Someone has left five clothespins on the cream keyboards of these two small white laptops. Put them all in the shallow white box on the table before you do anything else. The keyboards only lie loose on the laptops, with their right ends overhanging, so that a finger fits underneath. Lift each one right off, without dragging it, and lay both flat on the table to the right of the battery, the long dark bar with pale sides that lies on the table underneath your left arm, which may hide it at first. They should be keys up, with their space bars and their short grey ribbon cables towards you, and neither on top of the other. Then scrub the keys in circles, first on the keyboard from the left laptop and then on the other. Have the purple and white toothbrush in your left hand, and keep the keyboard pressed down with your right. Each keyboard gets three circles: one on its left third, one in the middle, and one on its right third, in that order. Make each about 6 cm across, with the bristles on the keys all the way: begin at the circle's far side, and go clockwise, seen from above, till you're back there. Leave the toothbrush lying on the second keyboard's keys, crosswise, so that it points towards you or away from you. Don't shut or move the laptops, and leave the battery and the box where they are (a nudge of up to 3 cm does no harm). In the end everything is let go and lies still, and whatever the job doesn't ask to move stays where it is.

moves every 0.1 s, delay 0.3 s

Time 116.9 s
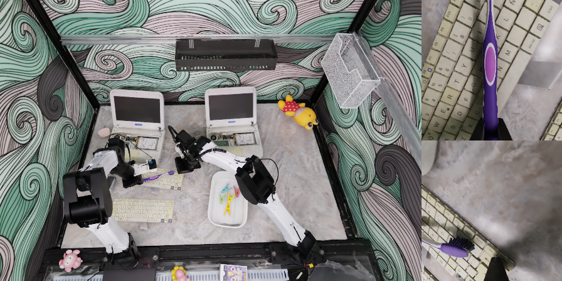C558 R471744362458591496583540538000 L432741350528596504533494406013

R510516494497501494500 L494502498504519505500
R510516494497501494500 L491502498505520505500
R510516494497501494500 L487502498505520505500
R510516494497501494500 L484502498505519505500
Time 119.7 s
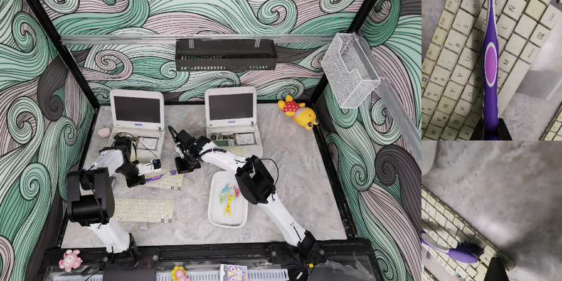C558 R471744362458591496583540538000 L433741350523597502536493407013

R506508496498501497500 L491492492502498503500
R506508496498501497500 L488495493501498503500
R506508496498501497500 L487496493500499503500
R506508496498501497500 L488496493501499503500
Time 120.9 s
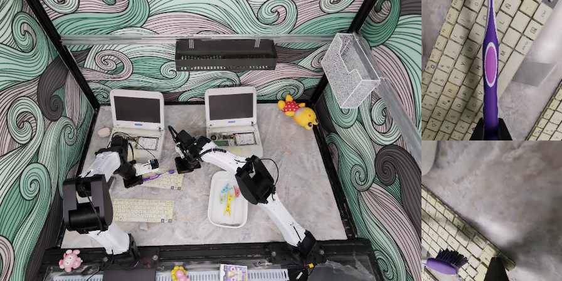C558 R471744362458591496583540538000 L432737348521598506537497407013

R506508496498501497500 L499502498
R506508496498501497500 L500502499
R506508496498501497500
R506508496498501497500
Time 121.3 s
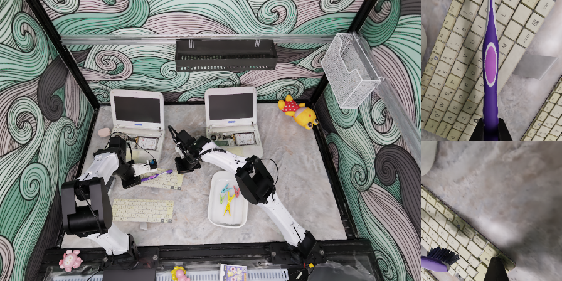C558 R471744362458591496583540538000 L430736348519598507538499407013

R506508496498501497500
R504495497499501498500 L495500490500496499500
R502483498499500499500 L490498481500491500500
R500472494499500501500 L484495472500486500500
R496462491500499503500 L482491473501484500500
R489462482499499508500 L482492471501483500500
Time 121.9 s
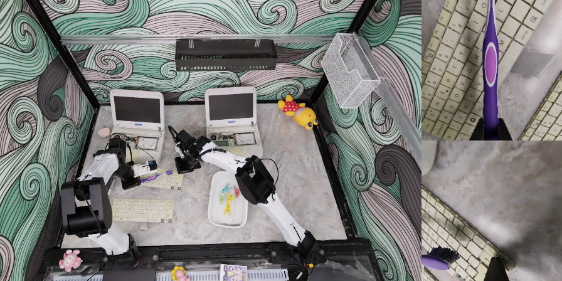C558 R471744362458591496583540538000 L429737345519598506539498408013

R486463471498498511500 L483494469499482500500
R483464462497497514500 L484495467498482500500
R476464457498496517500 L483494467498482500500
R469463459499496520500 L482494467498482500500
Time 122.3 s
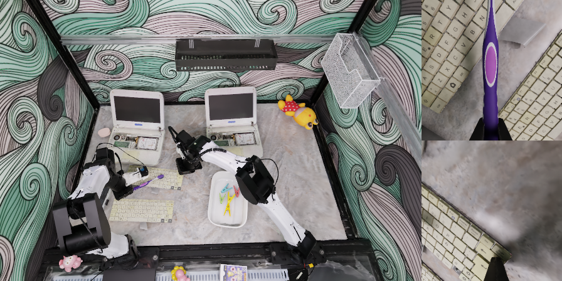C558 R474744360461592492584539537000 L423735336517598510553499415013

R467463461498497521500 L483494465498482500500
R467464463498497521500 L484495465498483500500
R468464463498498521500 L484495464498484499500
R469465462498497521500 L484495465498484499500
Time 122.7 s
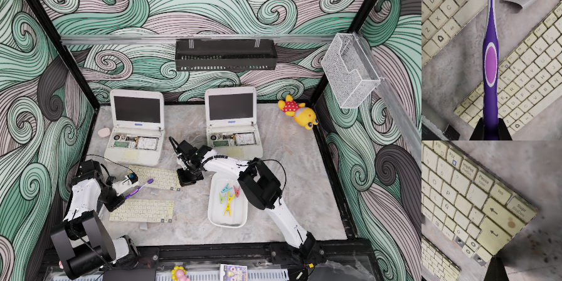C558 R474744345458589484582545536000 L417733325514598513569499427013

R470465461497497520500 L485495465498485499500
R473465474499498518500 L486496465498487499500
R477465487500499515500 L487496466498488499500
R481465496502500512500 L493497476498493499500
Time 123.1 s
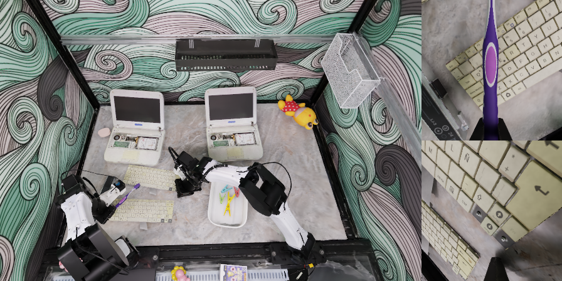C558 R471744333449583478576555535000 L410731314511598515583499444013

R484465499503500511500 L495498479498495499500
R484465500503500511500 L495498481498495499500
R484465500503499511500 L493498480499493499500
R485466500503499510500 L495498485499495499500
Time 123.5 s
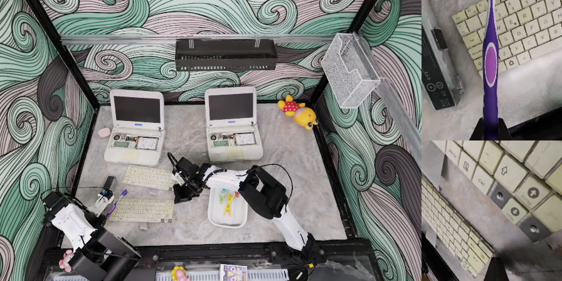C558 R468744328446580476573560534000 L405730304508598516591499458013

R486467501503499509500 L496501490498498499500
R489473503503499508500 L497504494
R493484503502500505500 L496505495497500500500
R496495503 L495507495
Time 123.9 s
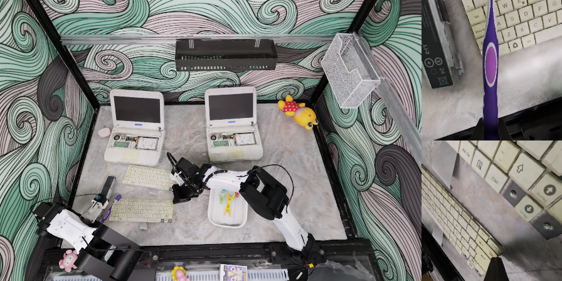C558 R467743328444579476572561534000 L403729298507599515594498466013

R499501502 L494508496497499501500
R500502502 L492509496498499501500
R500502502 L492508497498499501500
R500502501 L493505499
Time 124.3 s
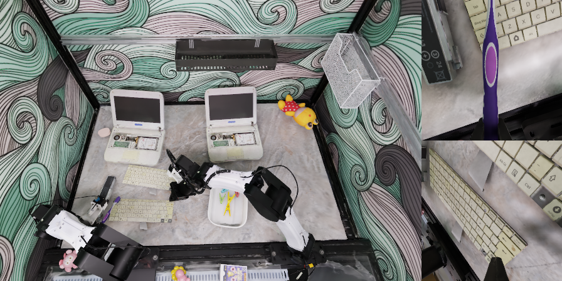C558 R464735328438575477567565536000 L402730296507599513594497467013

R500501502 L495503500
R500501502 L497502501
R500502501 L498502501
R501503500 L498502501
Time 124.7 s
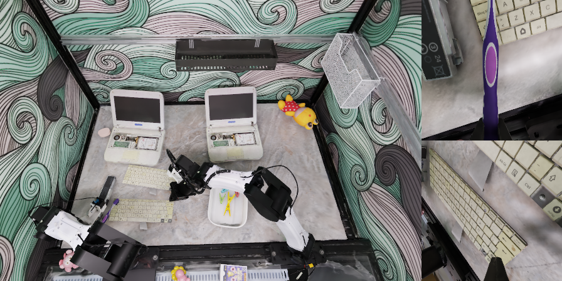C558 R464735328438575477567565536000 L400732295507599511595497468013

R502504500 L498502501
R502504500
R501504500
R501504499
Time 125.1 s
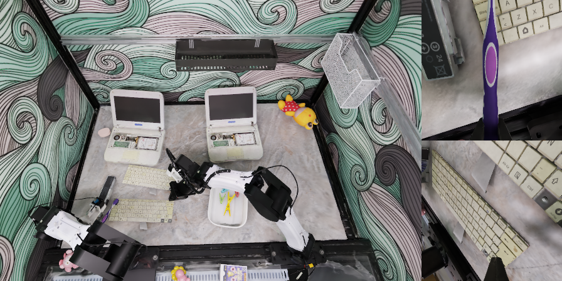C558 R464735328438575478566566536000 L400732295506599511595498468013

R501504499
R501504500
R501503500
R501503500
R500512500500499499500 L501501501500501501500
R499521501500498499500 L502502502500503501500
R498526501 L502503502499503501500
R498524501 L501503502499504501500
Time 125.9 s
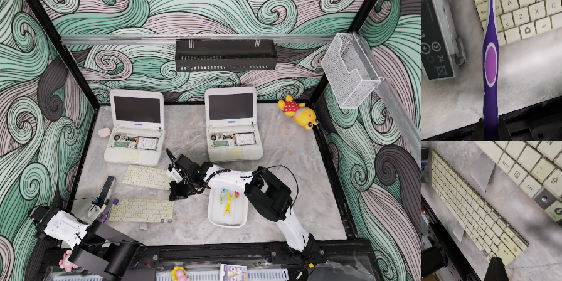C558 R464735328438575477567566536000 L400733295506599511595498468013

R497514501501498502500 L500503502500503502500
R497506502502498503500 L500503501500503502500
R502509499501499500500 L500504501499502501500
R507515497500499497500 L500503501
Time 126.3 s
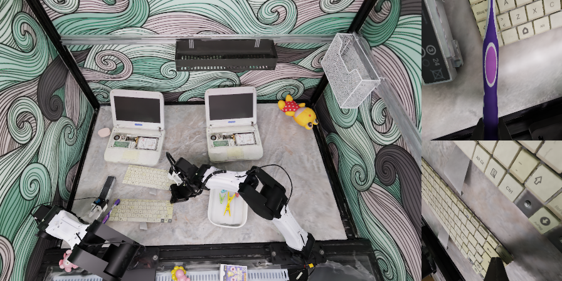C558 R465742328441577476569564535000 L400733296506599510594498466013

R510519496499499495500 L501508503499505501500
R512522496499500494500 L504513506498508501500
R512519496499500494500 L505511507499514502500
R511518496499500495500 L503505508500517503500
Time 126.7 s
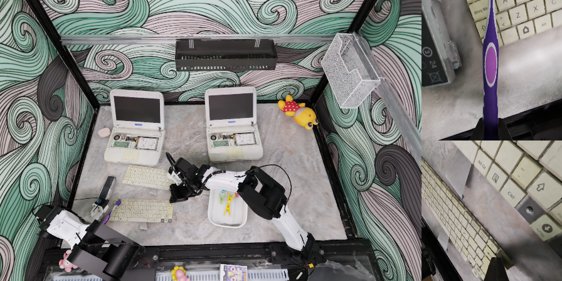C558 R464743328440576476568564536000 L400735296506599509593498464013

R511518496499500495500 L501501505500519503500
R511518496499500495500 L499500502500520503500
R511518496499500495500 L497500498499520503500
R511518496499500495500 L498500494499520502500
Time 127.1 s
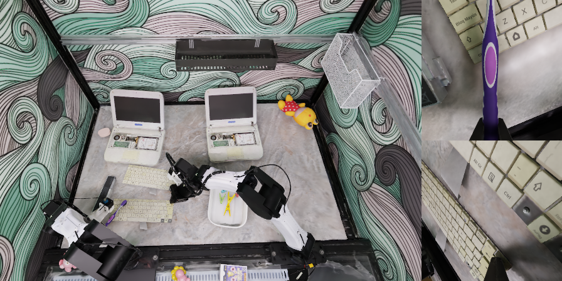C558 R464743328440577476568564536000 L402738298506600507588498452013

R511518496499500494500 L499500489498518500500
R511517496499500494500 L497500487498516500500
R512517497499500494500 L495500483498510500500
R512517498499500494500 L494500480498506500500
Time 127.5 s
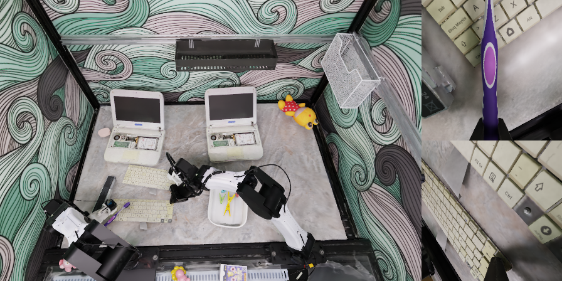C558 R464743328440576476567565536000 L400738298503600507578502437013

R511516498500501494500 L494499478498499500500
R511516498500501493500 L494499477498495499500
R511516498500501493500 L496499479498489499500
R511516498500501493500 L497499480498484499500
